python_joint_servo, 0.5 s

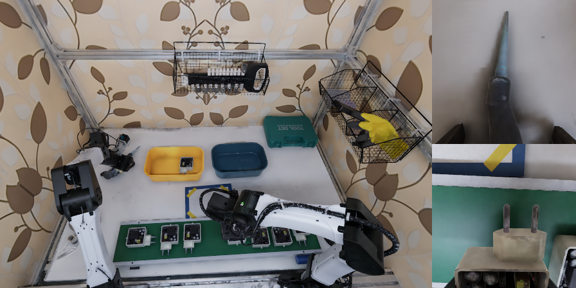R joints 60 90 63 -60 7 60, 157 -74 100, 14 0 -99, 0 -100 1, 59. L joints 14 136 102 -30 20 35, 547 376 14, 48 -23 -85, -45 -89 -1, 75. Camera -107 30 867, 65 -7 -76, -9 -100 2
right.servo_j([1.052, 1.565, 1.107, -1.055, 0.130, 1.043])
right.gripper.move(0.059)
left.servo_j([0.237, 2.377, 1.784, -0.531, 0.341, 0.613])
left.gripper.move(0.075)

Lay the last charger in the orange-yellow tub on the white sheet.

right.servo_j([1.061, 1.526, 1.052, -1.033, 0.159, 1.095])
right.gripper.move(0.018)
left.servo_j([0.202, 2.238, 1.924, -0.776, 0.305, 0.472])
